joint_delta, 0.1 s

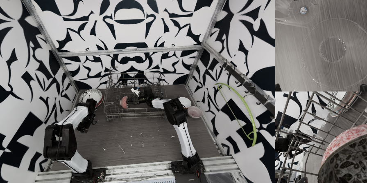R joints 23 135 92 20 -67 40, 456 51 126, -1 99 -15, 48 -13 -87, 30. L joints -1 94 66 -59 -25 -78, 293 363 87, 2 41 -91, 97 -22 -7, 87. Camera -125 10 862, 68 -5 -73, -8 -100 -1

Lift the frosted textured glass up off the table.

R478401460376547388499 L536520471602504542500
